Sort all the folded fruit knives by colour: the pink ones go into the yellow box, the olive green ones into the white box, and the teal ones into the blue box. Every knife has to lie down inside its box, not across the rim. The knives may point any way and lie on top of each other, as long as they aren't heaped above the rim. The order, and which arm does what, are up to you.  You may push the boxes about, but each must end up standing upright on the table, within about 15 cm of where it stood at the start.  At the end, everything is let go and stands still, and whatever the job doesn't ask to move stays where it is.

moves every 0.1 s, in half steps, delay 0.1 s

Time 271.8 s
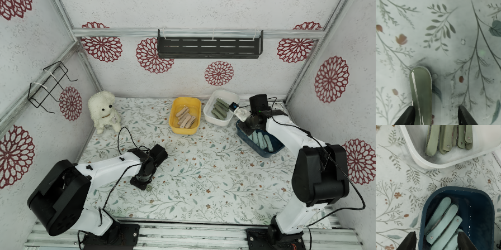C551 R568666386493582556569464562046 L448693328474595516544497590045

R505506484494500500500 L475526477491500514500
R503508486494500500500 L475526477491500514500
R503506486 L475526477491500512500
R503506486 L475526477491500512500
R503504488 L475526477491500512500
R502504492 L477526477491500512500
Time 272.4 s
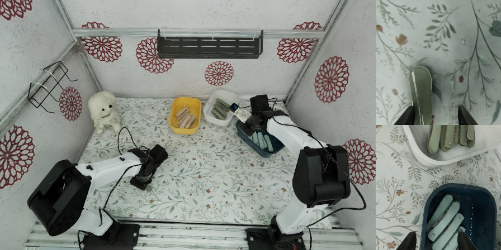C551 R568667384493583555570465563046 L448693328474595516544497590045

R500502496 L477526477491500512500
L477526477491500512500
L475526477491500512500
L475526477491500512500
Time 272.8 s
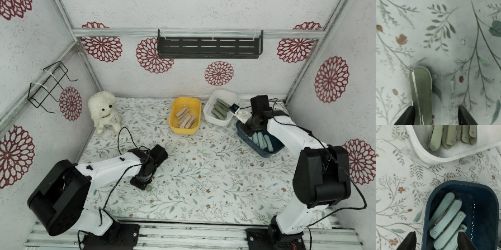C551 R568667383493584554570466563046 L448693328474595516544497590045

L475526477491500512500
R500500500 L500500500500500500500
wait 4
L496496494494502508500
L489490488491502514500
L481494483491500514500
L475498475493502512500
L471500473493502512500
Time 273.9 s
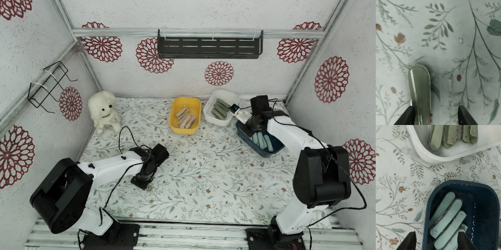C551 R568667383493584554570466563046 L449693328473595515544498590045

L473506475493502512500
L477510479494502510500
L479512483494502510500
L481510485496502510500
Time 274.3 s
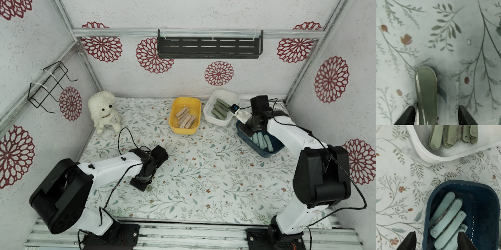C551 R568667383493584554570466563046 L447694326472595514544500590045

L483512489496502510500
L481518487496502510500
L481516487494502510500
L481510487494502510500
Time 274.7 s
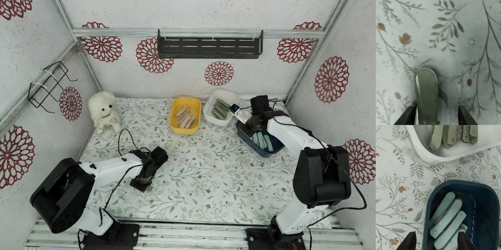C551 R568667383493584554570466563046 L447696326473595514544500590045

L483506487494502510500
L483506489494502510500
L483506487494502510500
L483506489494502510500
L481506487494502510500
L483506489494502510500
L483506489496502510500
L483506489496502510500
L483506489494500508500
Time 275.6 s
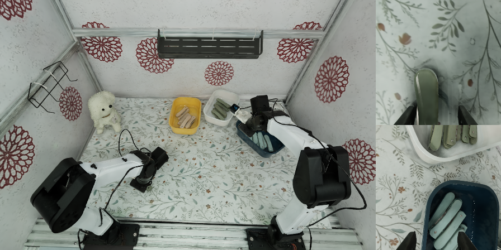C551 R568667383493584554570466563046 L447696326472595514545500590045

L483506489494500508500
L483506489494500508500
L485506487494500508500
L485506487494500508500
L485506487494500506460
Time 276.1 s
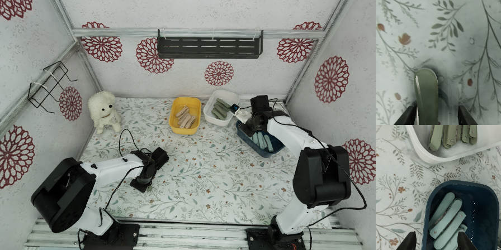C551 R568667383493584554570466563046 L447696326471595515545500589045

L485506487494500506460
L492504494498500504476
L494504496498500502479
L496488496498500502479
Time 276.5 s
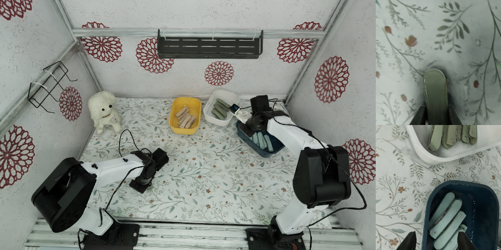C551 R568667383493584554570466563046 L446696325470594513545502589022

L500472496498500502479
L514450497498504502490
L530426503500506502490
L557422513502510498490
L567430513502510498490
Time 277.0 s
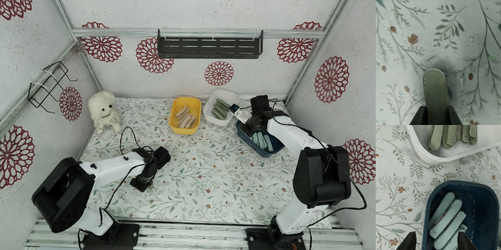C551 R568667383493584554570466563046 L449691326469594513547504588022

L570452509498510502490
L572468509496510502490
L577478511498510502490
L579482514500508500490
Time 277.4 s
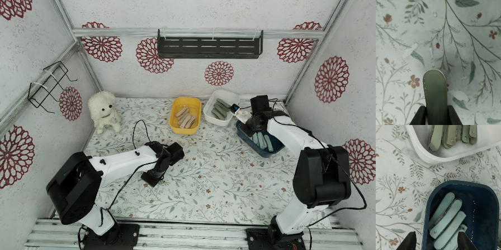C551 R568667383493584554570466563046 L461686329470594515554503584022

L581486516500508498490
L581488518500510498490
L581494518500510498490
L581496516500510498490
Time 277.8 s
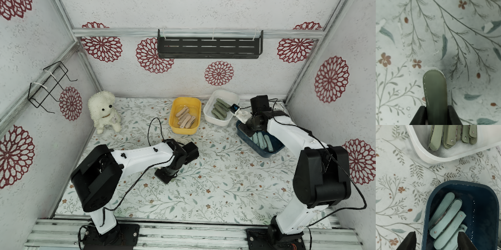C551 R568667383493584554570466563046 L472687332470594517558504581022

L554494510500506498490
L548498508500506498490
L544500508500506498490
L550504510500508498490
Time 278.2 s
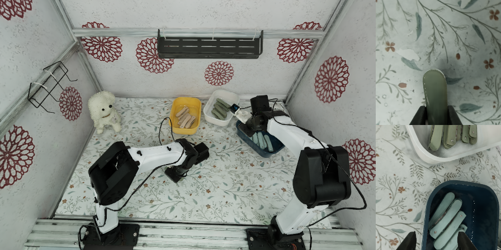C551 R568667383493584554570466563046 L483690335471594518562504578022

L538498506500506498490
L528500505502504496490
L524500507502504494490
L524504507502504494490
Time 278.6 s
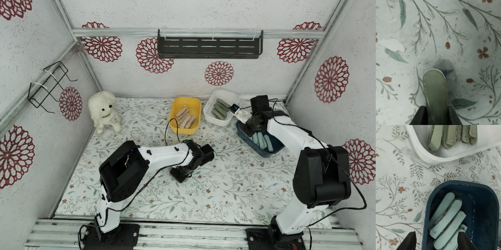C551 R568667383493584554570466563046 L487692335470594518564506577022

L524506505502506496490
L522506503502506496490
L522504503502506496490
L520504503502506496490
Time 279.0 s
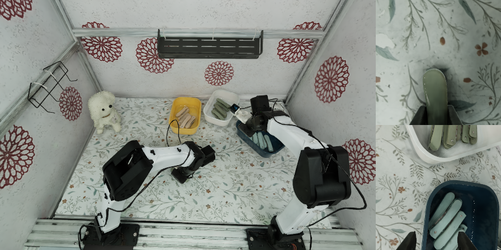C551 R568667383493584554570466563046 L488696336471594519564505577022

L516504503500506498490
L516502503500506498490
L516502503
L516502503
L516502503
L514502501
L514502501
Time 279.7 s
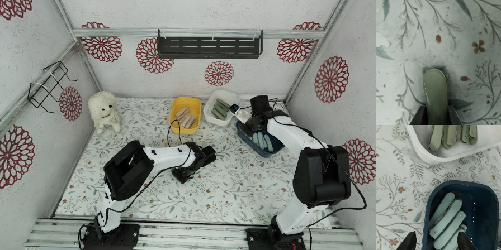C551 R568667383493584554570466563046 L489696336471594519565505576022

L512502499
L510502500
L506504498
L504504498
